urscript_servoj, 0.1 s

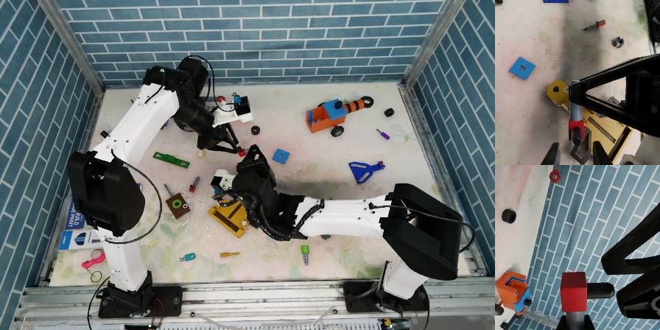R joints 63 99 54 26 61 -94, 322 12 195, 99 2 -16, 15 36 92, 11. L joints -20 112 109 -79 41 61, 329 64 209, -14 -65 -74, -98 -2 20, 27. Camera -100 31 833, 51 0 -86, -2 -100 -1
servoj([1.1071, 1.7360, 0.9507, 0.4511, 1.0593, -1.6400]) # right
rq_move(223) # right
servoj([-0.3508, 1.9532, 1.8938, -1.3722, 0.7223, 1.0681]) # left
rq_move(180) # left

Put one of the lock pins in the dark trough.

servoj([1.1071, 1.7360, 0.9505, 0.4511, 1.0582, -1.6400]) # right
rq_move(255) # right
servoj([-0.3643, 1.9168, 1.8479, -1.3070, 0.7036, 1.0300]) # left
rq_move(179) # left
